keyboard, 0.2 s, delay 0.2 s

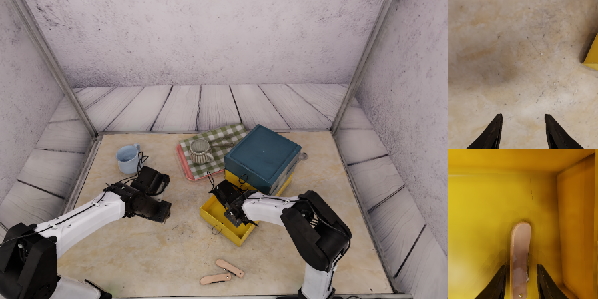R 56 855 457, 11 86 49, 68 -42 59, 35. L -224 800 415, 14 94 30, 95 -4 -31, 45. Camera 890, -1 75 66, 100 1 0

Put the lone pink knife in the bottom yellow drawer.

R> a4 r33 s23 k2 q1 l1
